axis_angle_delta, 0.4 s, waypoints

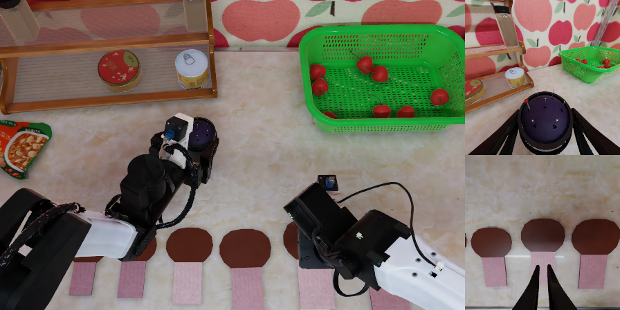R 228 -155 89, 32 -1 -95, 0 -100 1, 13. L 437 70 116, 88 -43 -19, -44 -90 1, 73. Camera 0 1 848, 48 0 -88, -1 -100 0

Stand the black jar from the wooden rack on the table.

right position: 0.0 0.0 0.0; rotation: 0.26 -0.52 0.81 0.1; gripper: 1.2
left position: -1.9 -6.3 -2.7; rotation: 0.01 -0.15 -0.99 9.4; gripper: 5.8
